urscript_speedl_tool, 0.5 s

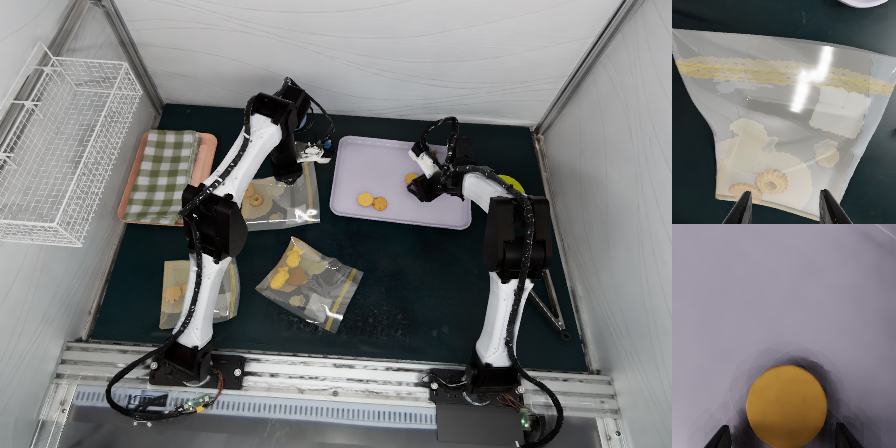R 245 942 622, -39 79 47, 80 4 60, 52. L -100 834 574, 3 100 9, 26 8 -96, 33. Camera 961, 2 88 47, 100 -2 0

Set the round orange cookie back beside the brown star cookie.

speedl(in_tool([-0.002, 0.000, 0.006, -0.01, 0.00, 0.00]), a=5) # right
rq_move(130) # right
speedl(in_tool([0.000, 0.000, -0.001, 0.00, 0.00, 0.00]), a=5) # left
rq_move(162) # left
